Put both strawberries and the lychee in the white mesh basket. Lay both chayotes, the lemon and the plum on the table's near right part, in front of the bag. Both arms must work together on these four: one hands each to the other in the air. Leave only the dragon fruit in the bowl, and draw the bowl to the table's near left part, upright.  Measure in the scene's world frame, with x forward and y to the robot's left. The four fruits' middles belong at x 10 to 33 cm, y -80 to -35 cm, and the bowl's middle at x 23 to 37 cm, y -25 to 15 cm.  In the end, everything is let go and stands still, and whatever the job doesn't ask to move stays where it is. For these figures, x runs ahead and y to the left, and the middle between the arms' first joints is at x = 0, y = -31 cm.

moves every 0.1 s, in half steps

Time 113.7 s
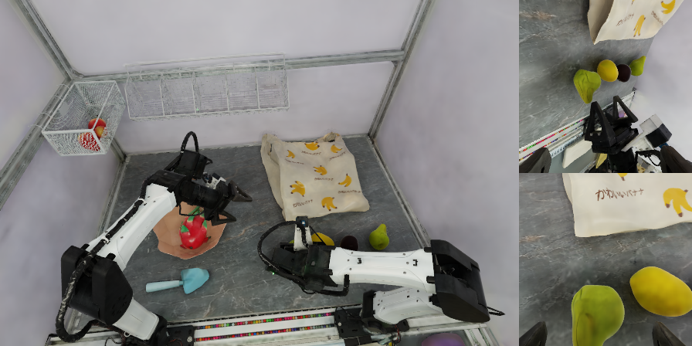C551 R529691338504569573600496498078 L486664353577563505559425531080

hold
hold
hold
hold
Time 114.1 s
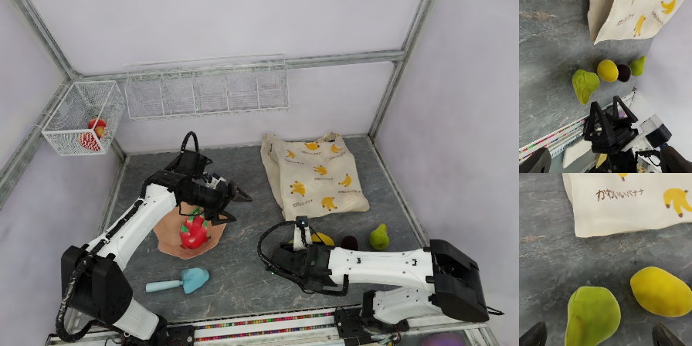C551 R529691338504569573600495498078 L486664353577563505559425531080

hold
hold
hold
hold
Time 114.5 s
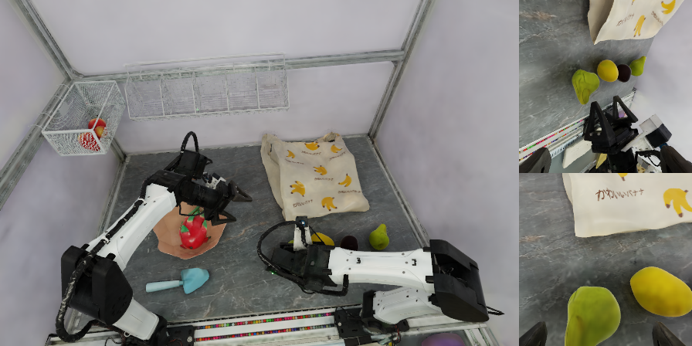C551 R529691338504569573600495498078 L486664353577563505559426531080

hold
hold
hold
hold
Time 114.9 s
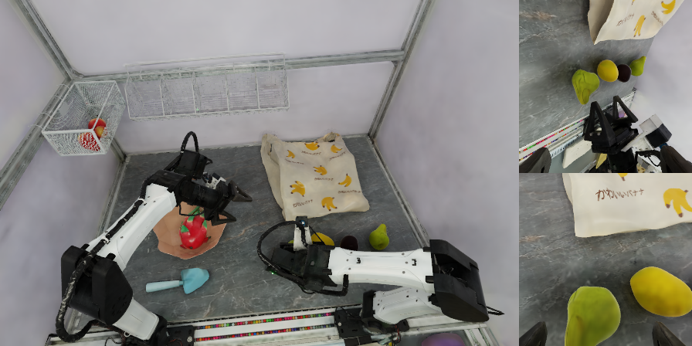C551 R529691338504569573600495498078 L486664353577563505559426531080

hold
hold
hold
hold
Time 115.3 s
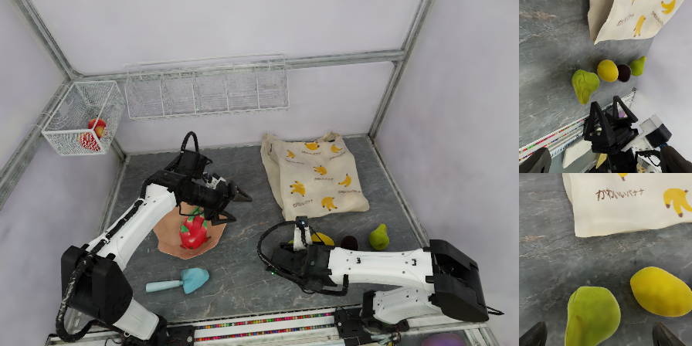C551 R529691338504569573600495498078 L486664353577563505559426531080

done
